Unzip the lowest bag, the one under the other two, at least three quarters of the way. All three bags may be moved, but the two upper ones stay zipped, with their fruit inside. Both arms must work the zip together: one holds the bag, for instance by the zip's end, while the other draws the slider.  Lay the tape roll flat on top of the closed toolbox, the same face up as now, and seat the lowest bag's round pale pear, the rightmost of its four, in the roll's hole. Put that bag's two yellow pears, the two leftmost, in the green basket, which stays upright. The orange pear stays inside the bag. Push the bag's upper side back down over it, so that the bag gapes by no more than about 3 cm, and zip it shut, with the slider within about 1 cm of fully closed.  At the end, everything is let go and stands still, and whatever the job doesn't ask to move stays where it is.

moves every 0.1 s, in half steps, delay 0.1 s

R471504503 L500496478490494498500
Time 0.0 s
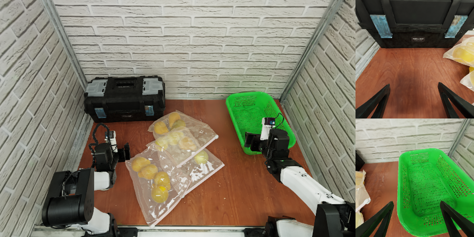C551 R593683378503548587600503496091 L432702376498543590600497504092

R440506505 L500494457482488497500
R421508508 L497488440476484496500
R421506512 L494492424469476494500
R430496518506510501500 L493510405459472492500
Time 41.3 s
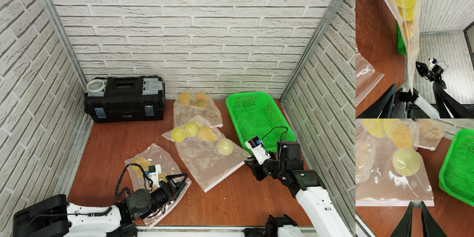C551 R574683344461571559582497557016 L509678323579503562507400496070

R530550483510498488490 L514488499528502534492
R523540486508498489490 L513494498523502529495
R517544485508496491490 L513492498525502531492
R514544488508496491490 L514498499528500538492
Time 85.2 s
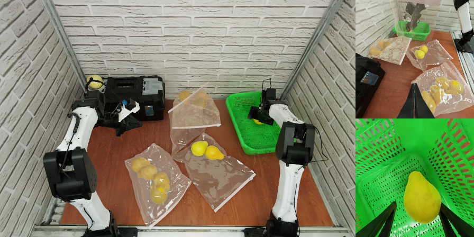C551 R615713422513589543594503466079 L465661374586548519524496403000

R505368460
R505362462506500499500
R492368456506502499505
R478378451504502501505
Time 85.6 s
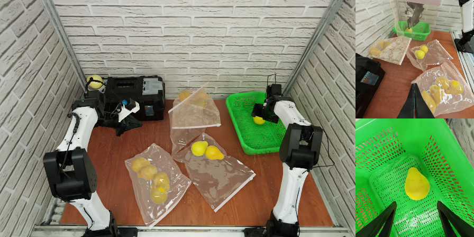C551 R615701418513589543594502466081 L465661374586548519524497403000

R475394457
R458410454503510505500
R436426452503518509500
R429438453502520511500
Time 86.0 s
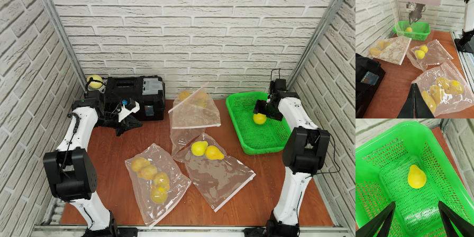C551 R612691413512589543594504465084 L465661374586548519524497403000

R424448448500524510500
R428454448502526511500
R429456444501528508500
R449458456503524507500
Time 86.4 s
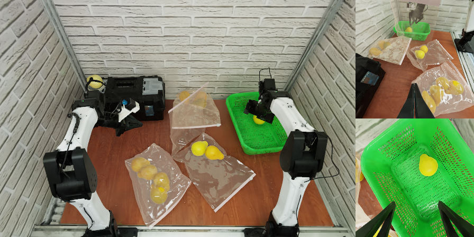C551 R599688407510591541591509459084 L465661374586548519524497403000

R449456458503526507500
R447456454505528507500
R436456448503530507500
R447456456503524505500
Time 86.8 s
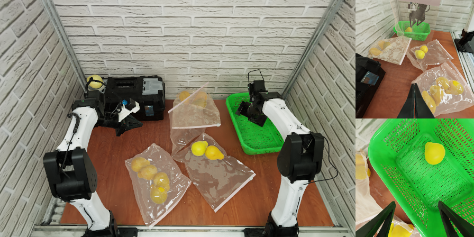C551 R588688402509592539586512451084 L465661374586548519524497403000

R449456458505524507500
R451458455505526507500
R443458447503530507500
R453456455503524505500
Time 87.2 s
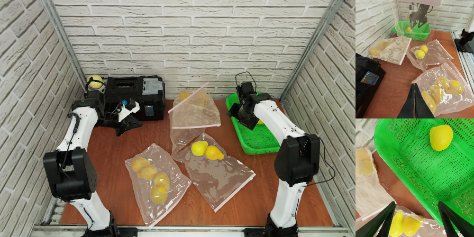C551 R577687397508592537581515444084 L465661374586548519524497403000

R449460454503524507500
R451460455505528507500
R446458452505530507500
R437462446504532509500
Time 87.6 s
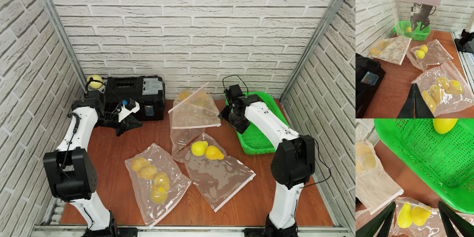C551 R566687392507593535576518437084 L465661374586548519524497403000

R435468443504534511500
R446470450504536511500
R450480448504538513500
R451490446504540513500
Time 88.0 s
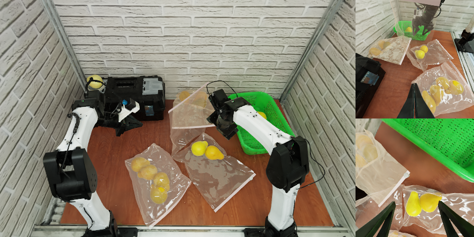C551 R552687385505594533567521429084 L465661374586548519524497403000

R453496447502540513500
R450498450504540513500
R451498458505540515500
R458504462506538513500
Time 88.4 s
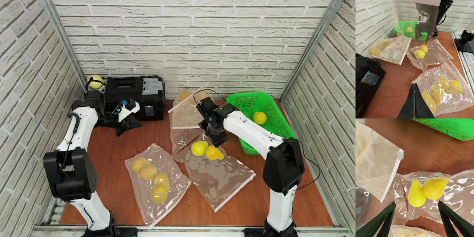C551 R541691377503595530555524420084 L465661374586548519524497403000

R476498473506532509500
R482496478505528507500
R485492483505526507500
R485494481505522505500
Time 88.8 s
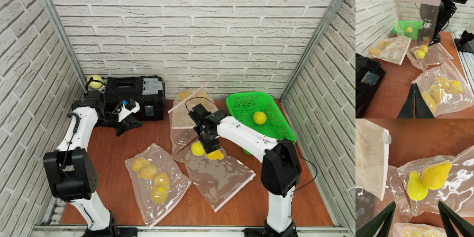C551 R534694373501595530543527414084 L465661374586548519524497403000

R487498479504518503500
R491500480502516502500
R495496485502516500500
R496496487502514500500
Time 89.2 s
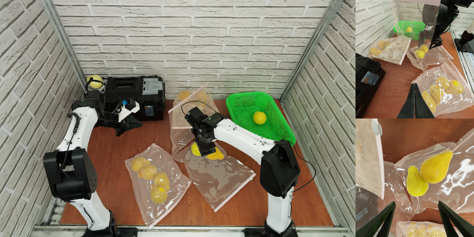C551 R530696371499595531536529411084 L465661374586548519524497403000

R497498485502512500500
R497502485502512498500
R499502486500510498500
R502496488501508496500
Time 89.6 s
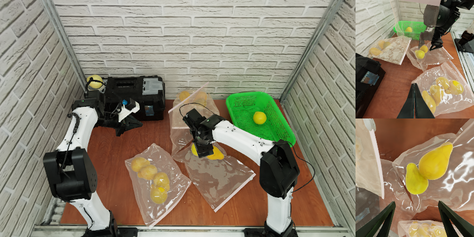C551 R528696370498595531531530410084 L465661374586548519524497403000

R508494491501506496500
R510496492501504494500
R509496494501504494500
R512496492501504494500
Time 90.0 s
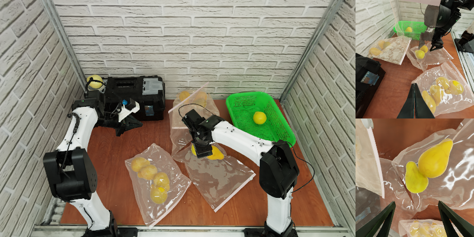C551 R527696369498595531529531409084 L465661374586548519524497403000

R512496492501504494500
R511496494499502494500
R509494496
R507492497
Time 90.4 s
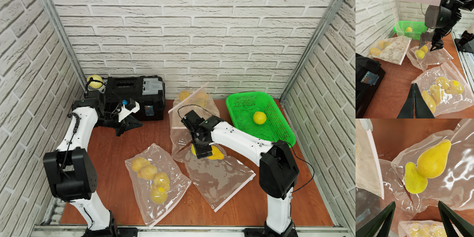C551 R528697369500595532529530409084 L465661374586548519524497403000

R502492500
R498492502
R497490504
R495490503
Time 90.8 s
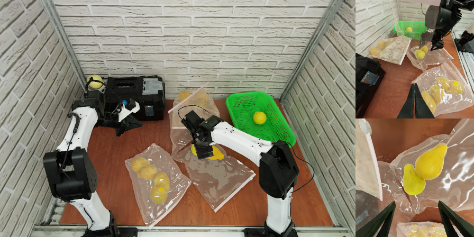C551 R529697368502595531529529409084 L465661374586548519524497403000

R495490503
R495492505
R495492503
R497492504
R498496502
R498496502
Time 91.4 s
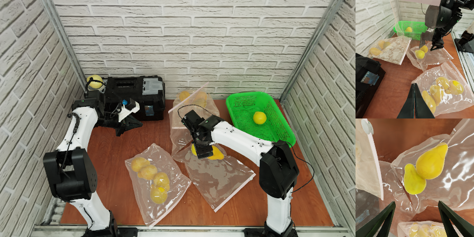C551 R529696369501595531529530409084 L465661374586548519524497403000

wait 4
R498526510
R498552522
R499574528500500500493
R502600531498500498493
R507610528495500495500
R508606526495498495500
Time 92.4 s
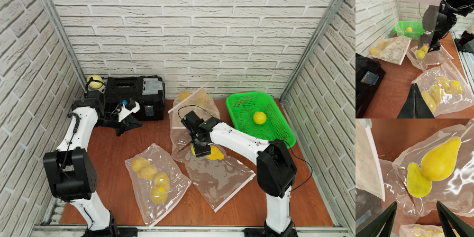C551 R527701372499594534528533410078 L465661374586548519524497403000

R504592521
R503586519
R504570511494498497500
R508558503492498497500
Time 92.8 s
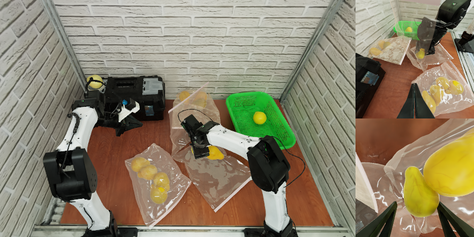C551 R527710376500594535528533410078 L465661374586548519524497403000

R511546498492498497470
R511542496492498497470
R511542496492498497484
R511542494492498497500
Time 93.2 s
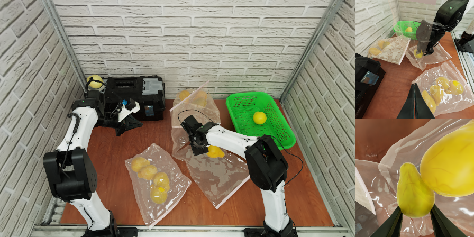C551 R527712377499594535528534410048 L465661374586548519524497403000

R512540492492500497500
R512536492493500495500
R512532490491500494500
R512528490491500494500
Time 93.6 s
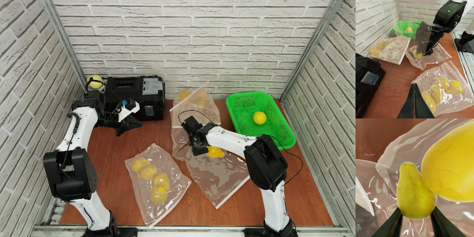C551 R526713377498593536529535411048 L465661374586548519524497403000

R512524488491502494500
R513494484493502495500
R514464480493502495500
R514436476493502495500
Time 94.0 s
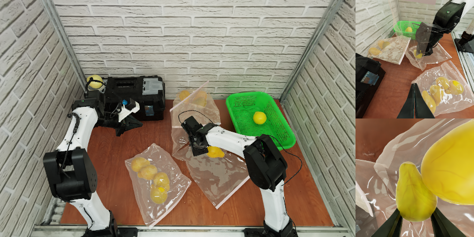C551 R526714377498594535529534411048 L465661374586548519524497403000

R515410472495502495500
R511386475
R504364480
R497374491509502508500
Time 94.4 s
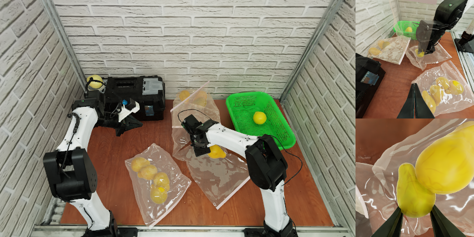C551 R530710374503596528531526408048 L465661374586548519524497403000

R497398495511502508500
R497426495509502508500
R497442495507502505500
R494442501509502508500
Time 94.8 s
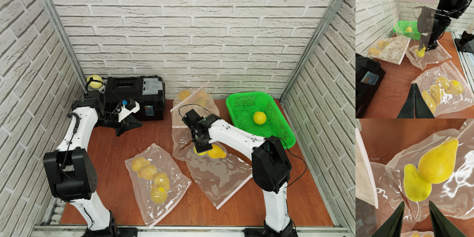C551 R530703373504596528531525408047 L465661374586548519524497403000

R489442502511502508500
R489444506512502510500
R491456504511502508500
R494476501505500505500
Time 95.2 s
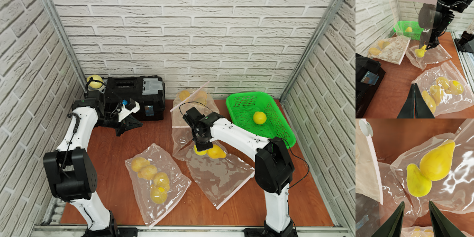C551 R530697373501595531529529409047 L465661374586548519524497403000

R494498499
R498510498
R500510500
R500510500
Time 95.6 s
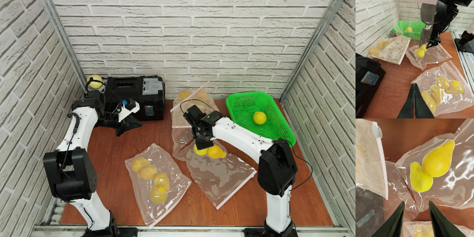C551 R529694373500595532528531409047 L465661374586548519524497403000

R500510500
R500510500
R500510500
R500510500
R500510500
R500508500
R504524501494500499515
R508540501490502498515
R511552504486502499523
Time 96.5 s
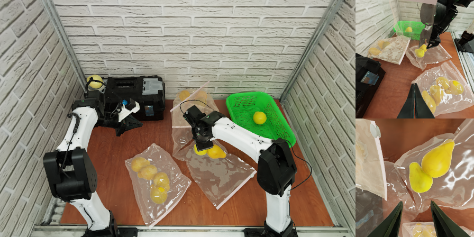C551 R529696373500595531529530409058 L465661374586548519524497403000

R514558503484502499515
R517564507488502500511
R513564508492500501500
R509550506494498501500
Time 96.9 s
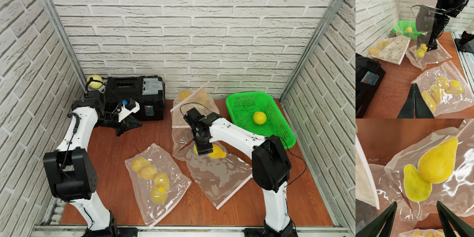C551 R531704374502597525527524407079 L465661374586548519524497403000

R503544509
R503536509
R504536509
R507536505
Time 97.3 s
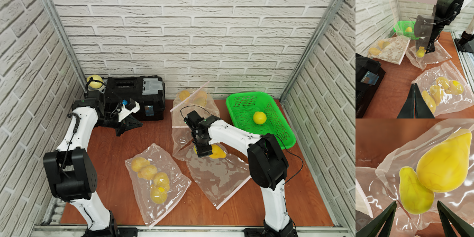C551 R531710375501597524528523407080 L465661374586548519524497403000

R508528503
R508524503
R508524503
R508528503
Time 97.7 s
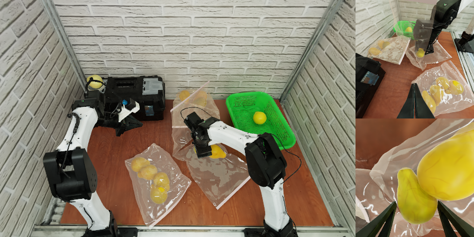C551 R530712376501597524528523407080 L465661374586548519524497403000

R510530502
R508528499
R510522500
R508516499
